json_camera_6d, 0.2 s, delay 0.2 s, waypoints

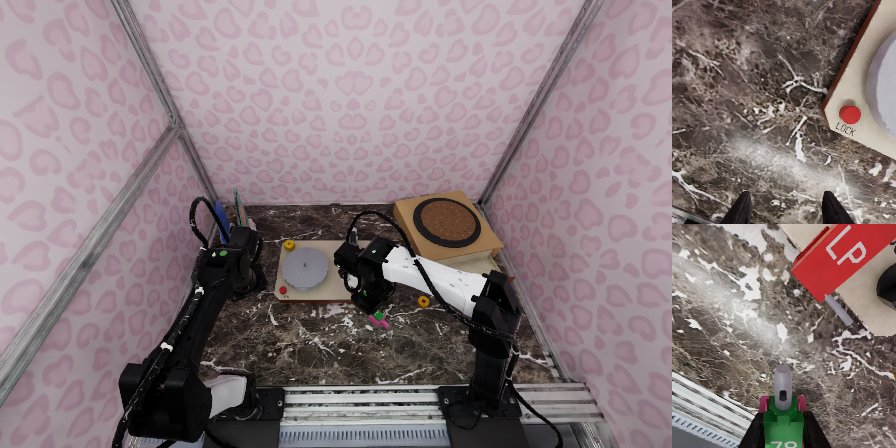R 99 235 784, 5 68 73, 72 -54 45, 22. L -239 182 783, -10 43 90, 90 -34 26, 42. Camera 888, -1 -65 -76
{"right": {"position": [0.099, 0.235, 0.784], "rotation": [-0.697, -0.499, 0.515, 0.715, -0.536, 0.448], "gripper": 0.022}, "left": {"position": [-0.239, 0.182, 0.783], "rotation": [-0.414, -0.839, 0.354, 0.905, -0.336, 0.263], "gripper": 0.042}}

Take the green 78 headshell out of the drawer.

{"right": {"position": [0.052, 0.270, 0.797], "rotation": [-0.609, -0.564, 0.558, 0.791, -0.473, 0.387], "gripper": 0.019}, "left": {"position": [-0.239, 0.182, 0.783], "rotation": [-0.416, -0.842, 0.344, 0.903, -0.338, 0.266], "gripper": 0.043}}
